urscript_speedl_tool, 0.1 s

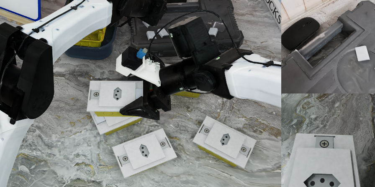R -26 600 379, -86 51 -1, 0 1 100, 77. L 52 610 654, 49 64 59, 77 -1 -64, 26. Camera 746, 1 84 54, 100 -1 0

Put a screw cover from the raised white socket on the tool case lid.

speedl(in_tool([0.000, 0.000, 0.000, 0.00, 0.00, 0.00]), a=5) # right
rq_move(153) # right
speedl(in_tool([-0.038, -0.005, 0.069, 0.02, -0.05, -0.02]), a=5) # left
rq_move(255) # left
